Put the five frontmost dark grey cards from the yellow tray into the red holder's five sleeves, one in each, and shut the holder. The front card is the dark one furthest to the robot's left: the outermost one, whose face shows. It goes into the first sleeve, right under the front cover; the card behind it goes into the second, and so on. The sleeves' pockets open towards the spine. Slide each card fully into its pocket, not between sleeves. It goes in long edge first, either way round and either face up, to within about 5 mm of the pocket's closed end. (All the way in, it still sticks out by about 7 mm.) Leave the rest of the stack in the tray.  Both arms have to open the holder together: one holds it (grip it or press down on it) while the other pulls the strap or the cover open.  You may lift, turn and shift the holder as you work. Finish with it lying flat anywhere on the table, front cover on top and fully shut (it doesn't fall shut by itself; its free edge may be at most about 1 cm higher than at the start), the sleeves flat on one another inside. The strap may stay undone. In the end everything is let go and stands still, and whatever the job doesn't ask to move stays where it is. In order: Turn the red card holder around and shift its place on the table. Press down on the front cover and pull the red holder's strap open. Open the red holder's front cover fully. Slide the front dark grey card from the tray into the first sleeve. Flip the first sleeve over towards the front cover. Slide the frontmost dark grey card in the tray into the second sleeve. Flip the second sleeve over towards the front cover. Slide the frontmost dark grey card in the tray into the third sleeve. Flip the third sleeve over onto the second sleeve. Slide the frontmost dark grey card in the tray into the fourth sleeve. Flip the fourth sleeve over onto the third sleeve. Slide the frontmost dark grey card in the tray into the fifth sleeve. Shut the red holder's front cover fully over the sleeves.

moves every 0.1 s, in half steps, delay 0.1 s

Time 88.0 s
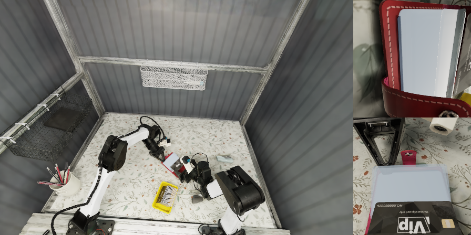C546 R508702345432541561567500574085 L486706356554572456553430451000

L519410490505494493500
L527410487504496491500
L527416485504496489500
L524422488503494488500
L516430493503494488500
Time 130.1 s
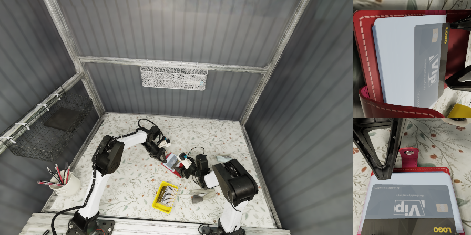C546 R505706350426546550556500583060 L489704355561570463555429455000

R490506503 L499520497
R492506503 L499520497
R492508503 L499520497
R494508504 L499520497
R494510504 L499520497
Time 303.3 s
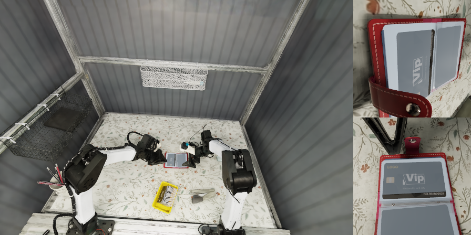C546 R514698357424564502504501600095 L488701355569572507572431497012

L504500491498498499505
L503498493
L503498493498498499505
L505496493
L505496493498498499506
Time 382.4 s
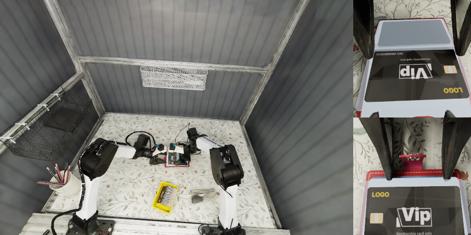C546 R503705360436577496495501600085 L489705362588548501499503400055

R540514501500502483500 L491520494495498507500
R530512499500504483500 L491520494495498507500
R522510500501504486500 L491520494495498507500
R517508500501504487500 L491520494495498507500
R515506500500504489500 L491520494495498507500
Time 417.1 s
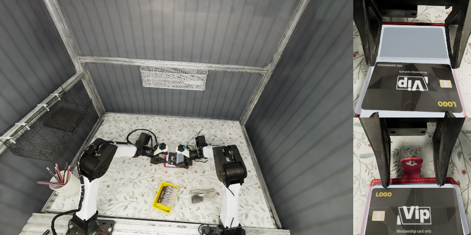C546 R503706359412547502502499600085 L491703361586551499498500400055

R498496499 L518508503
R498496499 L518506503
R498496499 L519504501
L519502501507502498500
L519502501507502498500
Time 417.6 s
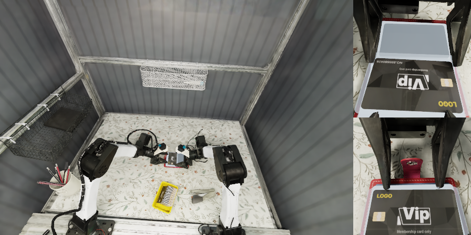C546 R503706359412547502502499600085 L491704361586551499499499400055

L519502501507502498500
L519500501507502498500
L519500501507502498500
L519500501507502498500
L519500501507502498500
L519500501507502498500
L519500501507502498500
L510498502507502498500
L502498501507502498500
L500498500507502498500
L494498500507502498500
L487498499507502498500
L483498500507502498500
R500492500 L479500498505502498500
R500488500 L477502499
R502484501 L477502499
R506482502 L479502498
R509482506 L482502497
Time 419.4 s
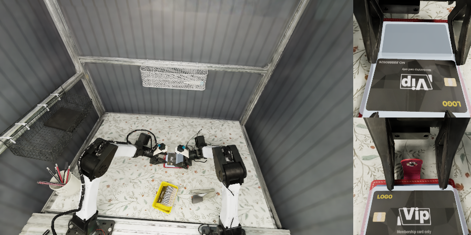C546 R502706359412547501501500600085 L490704361586551499498500400055

R509482506 L484502498
R508482507 L484502498
R508482507 L484502498
R510482508 L486500499
R512482509 L487500499
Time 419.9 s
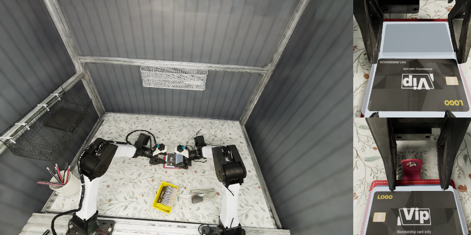C546 R501706358412547499500501600085 L489705361587550498497501400055

R513484511 L490500498
R513486511503504499500 L494500500
R513488511505506498500 L496500500
R515494512503506497500
R517510511501508492500
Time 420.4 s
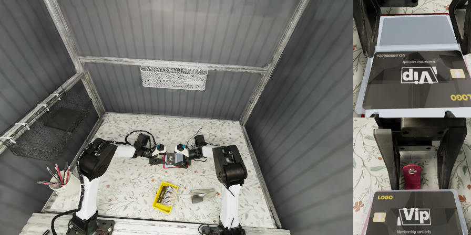C546 R500702358410543498498500600085 L488704360587550499497502400055

R517524511500508489500
R515526510500506489500
R513526510500506489500
R513524510500506489500
R512522509501506492500
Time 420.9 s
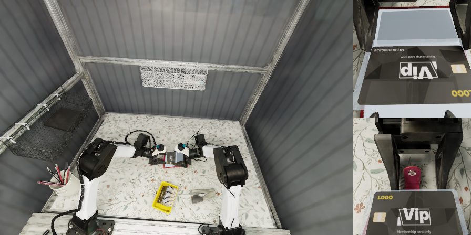C546 R501701358410543499499500600085 L488704360587550499497502400055

R509520506500504494500
R504516501
R500512496 L501494503
R498512495 L501494503
R498510495 L501494503
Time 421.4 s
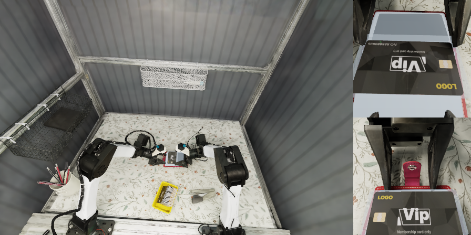C546 R502702359411546502501499600085 L488705360586551498497501400055

R498508495 L501494503
R498506495 L501496503
R498504495 L501496503
R498502495 L501496503
R500500496 L501496503
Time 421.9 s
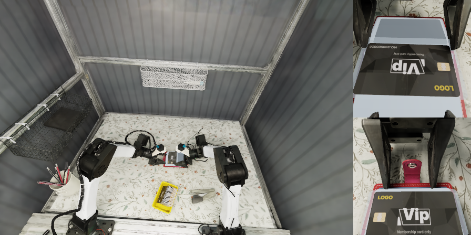C546 R503704359411546502502499600085 L488705360586551498497501400055

L501496503
L499494502503500497500
R497500497 L497490503506502496500
R497500497 L503492503506502496500
L511492500506502496500
L520494499504504495500
L525496497
L527498498
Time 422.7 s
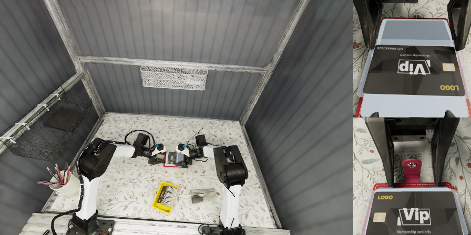C546 R503704359411546502502499600085 L488704361587550500498503400055

L531498497
L530500499
L532502502
L529506503
L533506502
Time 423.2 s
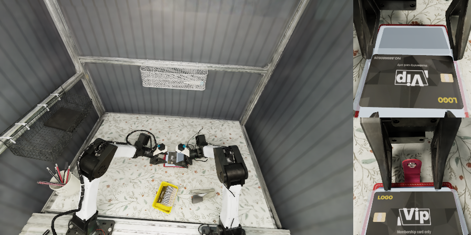C546 R503704359411546502502499600085 L490703361587550499498502400055

L533504502
R497498497 L531504504
R494498498 L529504503
R494498498 L529504503505504498500
R494498498 L529504503505504498500
R494498498 L529504503505504498500
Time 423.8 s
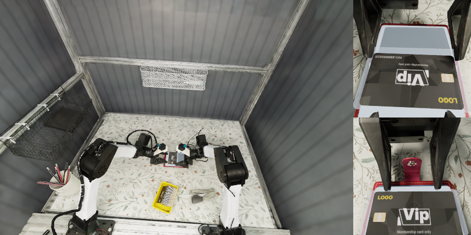C546 R503704360412547502503500600085 L491704361586550500499502400055

R493498497 L527502502505504498500
R491494496 L522500498505504498500
R489492496 L522498498505504498500
R489492496 L522496498505504498500
R489494496 L522498498505504498500
R489492496 L520498497505504498500
R489492496 L522498498505504498500
R489492496 L522498498505504498500
R490494494 L522498498505504498500
R489492496 L520498497505504498500
R491492496 L522498498505504498500
R495496496502498501500 L512498498503504497500
R501500498500500500500 L503498499503506499500
R501500498 L494498500503506499500
R499500497 L487500501500508500500
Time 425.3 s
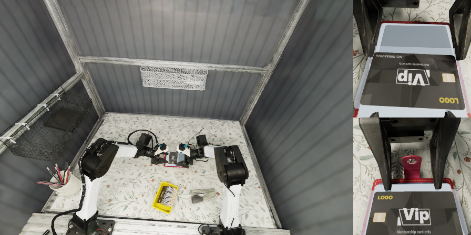C546 R504705360412547503503500600085 L491704361586551500499501400055

L487500499500508500500
L484500498498506499500
L481498495
L476498495
L474496496
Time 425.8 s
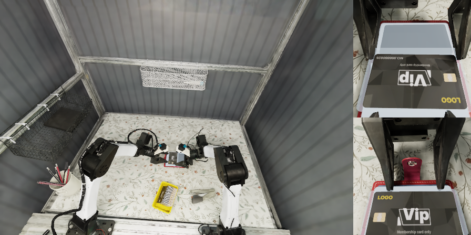C546 R503705359412547502503500600085 L491704362586551498496503400055

R503502503 L474496494496504499516
R502502507501502496500 L477496493496502499516
R499504508500504494500 L477494493496502499525
R494504509500504494500 L477492493498502499517
R498506510500504494500 L479492494498502499509
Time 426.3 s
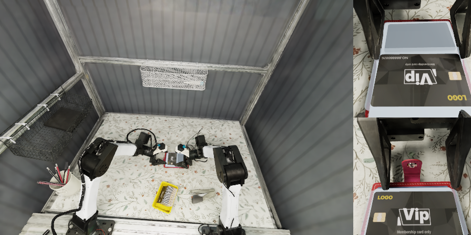C546 R502705358412547501502501600085 L489704362586551498496503400082

R504506512503504493500 L480492492
R508506514503504493500 L482492491
R508506514503504493500 L482492491
R508506514503504493500 L483492489
R508506514503506493500 L483492489
R508506514503504493500 L484492492
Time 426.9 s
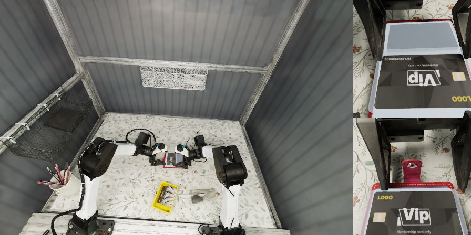C546 R501705358412547500501502600085 L488704362586551498495503400087

R508504514502504494500 L488494491
R506500511 L495500491
R503498508 L497506490
R502500505 L500506496
R503498503
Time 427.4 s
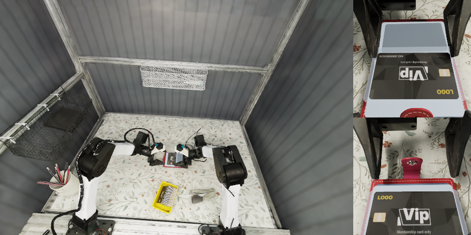C546 R502705359413550502503501600085 L487703361586550497495502400087

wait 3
L499504502
L497508501
L496512500
L495516502
L495518502
L495522502
R496500499 L497526501
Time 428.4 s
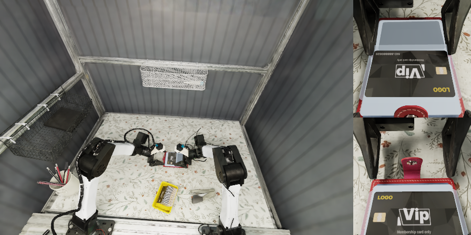C546 R502705360413550502503501600085 L486703361586551497495502400087

R492500499501500498500 L497530501
R489500500 L497528501
R488502502501502496500 L497528501
R487504501 L496528499
R487506501502502494500 L496530499
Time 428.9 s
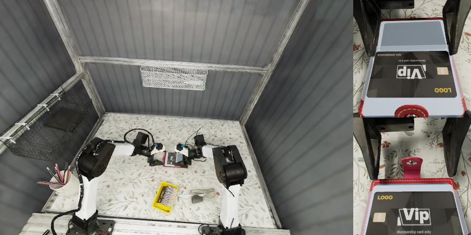C546 R502705359414550502504502600085 L487703361587550497495504400087

R488508502502500494500 L496530499
R488510502502500494500 L496526499
R490510503 L497514501
R492512503 L496514500
R493512502 L496512500
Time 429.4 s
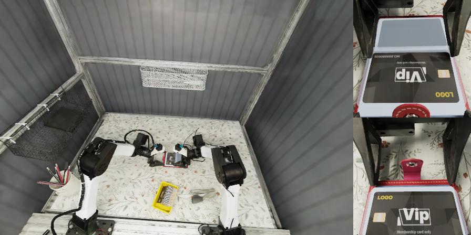C546 R500706359414551502504502600085 L487705361587549496494503400087

R493514502 L496514500498496506500
R493512502 L496514500498496506500
R493510502 L496514500498496506500
R493510502 L496512500498496506500
R493510502 L496512500498496506500
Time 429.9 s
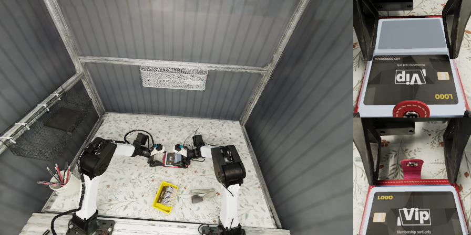C546 R500707360414552502503501600085 L487705361587548496494503400087

R493510502 L496512500498496506500
R495508502 L497512501
R495504502 L498510499
R497504501 L499508497
R497504501 L499508497
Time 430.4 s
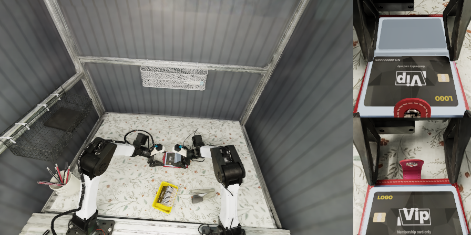C546 R500707360415552502503501600085 L486705361587549497495503400087

R497504501 L499508497
L499508497
L499508497
L499508497
L499508497
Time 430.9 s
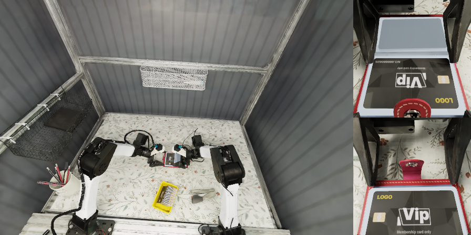C546 R499708360415552502503501600085 L486705361587549497495503400087

L499508497
L499508497
L498502499
L498494499
L497488501
L497482501
L506482500
L513482501
L522482500
L525482501
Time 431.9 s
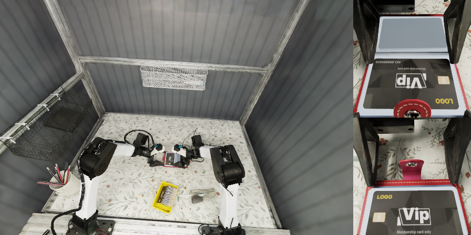C546 R499708360415553503504501600085 L486705361587549497495502400087

L525482501
L523486501
L522490500
L522494500
L522496500
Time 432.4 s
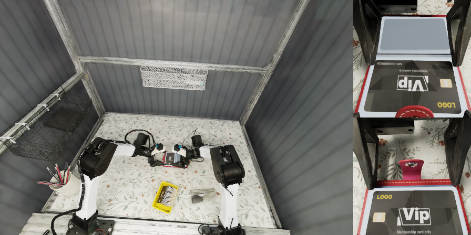C546 R499708360415553503504501600085 L487705362587550498496502400087

L522500500
L522504500
L522506500
L522510500
L522510500
L520510499
L520510497
L520510497
L520510499
L520510497
L520510497
L520510497
L520510497
L520510497
L520510497
L520510497
L519510497
L512502498
L505494498499502504500
L499488497
L490480498
